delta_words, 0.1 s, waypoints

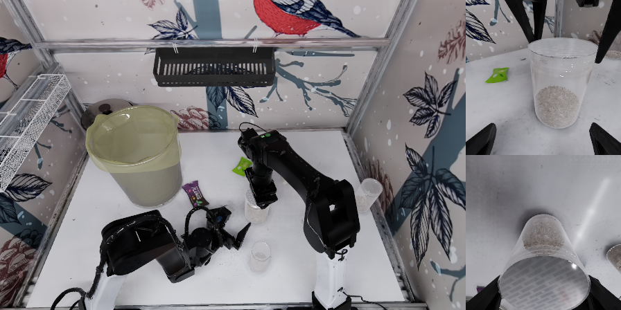R 79 748 464, 0 100 1, 27 1 -96, 84. L 6 809 416, 64 14 76, 76 2 -64, 95. Camera 873, 0 76 65, 100 1 0

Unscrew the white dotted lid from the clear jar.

R left 2 away 8 tipleft 1 close 17 L right 1 up 5 away 2 tipaway 1 ccw 1 tipright 1
